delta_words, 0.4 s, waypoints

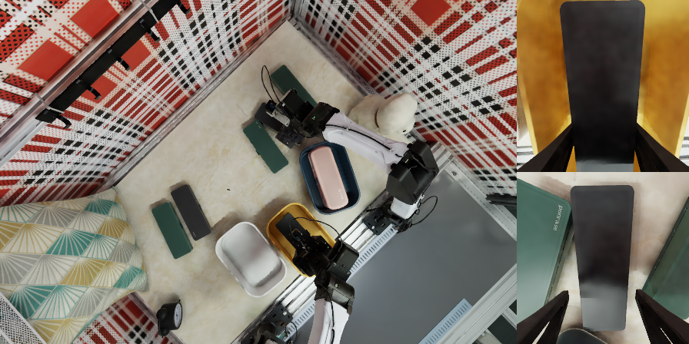R 104 840 185, -20 97 14, 53 -1 85, 86. L 161 821 -225, -16 97 20, 76 -1 65, 68. Camera 882, 0 100 3, 100 0 0

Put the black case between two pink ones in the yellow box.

R left 2 down 21 away 2 tipaway 1 tipleft 1 open 1 L right 4 down 34 away 4 tipright 1 close 15
